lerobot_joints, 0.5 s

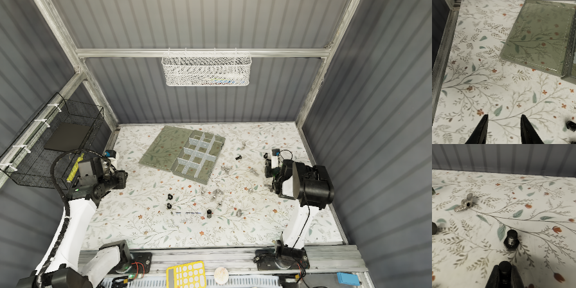R joints -12 112 33 54 -20 -9, 439 -332 32, 90 17 -40, 18 -98 -1, 13. L joints 12 57 45 -34 8 9, 294 342 169, 70 0 -72, 0 -100 0, 35. Camera -124 -50 874, 63 -1 -77, -2 -100 -1
{"right_j1.pos": -12.0, "right_j2.pos": 112.1, "right_j3.pos": 33.3, "right_j4.pos": 54.2, "right_j5.pos": -20.2, "right_j6.pos": -8.9, "right_grip.pos": 14, "left_j1.pos": 11.7, "left_j2.pos": 56.9, "left_j3.pos": 44.9, "left_j4.pos": -33.9, "left_j5.pos": 8.1, "left_j6.pos": 8.6, "left_grip.pos": 38}

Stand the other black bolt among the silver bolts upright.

{"right_j1.pos": -12.7, "right_j2.pos": 114.8, "right_j3.pos": 33.6, "right_j4.pos": 59.3, "right_j5.pos": -21.7, "right_j6.pos": -9.2, "right_grip.pos": 0, "left_j1.pos": 11.7, "left_j2.pos": 56.9, "left_j3.pos": 44.9, "left_j4.pos": -33.9, "left_j5.pos": 8.1, "left_j6.pos": 8.6, "left_grip.pos": 38}
